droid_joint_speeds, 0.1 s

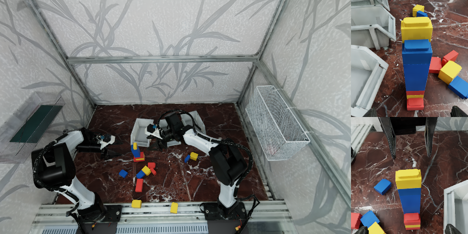R joints 35 105 74 -12 -53 -33, 291 69 180, -11 90 -42, 99 9 -7, 68. L joints 17 100 63 -71 63 112, 282 233 139, 11 -90 -43, -99 -12 0, 65. Camera -109 -68 886, 63 0 -78, -2 -100 -1

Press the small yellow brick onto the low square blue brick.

[-0.01, 0.00, 0.01, -0.04, 0.01, -0.04, 0.26, 0.03, -0.01, 0.06, -0.08, -0.07, 0.01, 0.24]
